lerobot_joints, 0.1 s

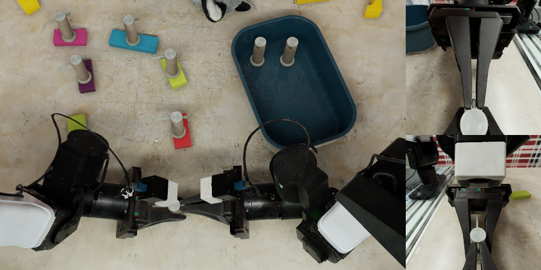R joints 41 112 21 72 -48 -15, 185 25 62, -1 98 -21, 100 1 0, 3. L joints -29 96 19 32 53 39, 185 44 37, -2 -91 -42, -100 3 0, 20. Camera -2 0 853, 36 0 -93, 0 -100 0
{"right_j1.pos": 41.4, "right_j2.pos": 111.9, "right_j3.pos": 21.0, "right_j4.pos": 71.7, "right_j5.pos": -47.7, "right_j6.pos": -15.2, "right_grip.pos": 4, "left_j1.pos": -29.3, "left_j2.pos": 95.8, "left_j3.pos": 19.0, "left_j4.pos": 31.5, "left_j5.pos": 53.1, "left_j6.pos": 39.3, "left_grip.pos": 22}

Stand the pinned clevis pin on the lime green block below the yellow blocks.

{"right_j1.pos": 41.4, "right_j2.pos": 112.0, "right_j3.pos": 21.1, "right_j4.pos": 71.7, "right_j5.pos": -47.6, "right_j6.pos": -15.2, "right_grip.pos": 37, "left_j1.pos": -29.3, "left_j2.pos": 95.8, "left_j3.pos": 19.0, "left_j4.pos": 31.5, "left_j5.pos": 53.1, "left_j6.pos": 39.3, "left_grip.pos": 0}
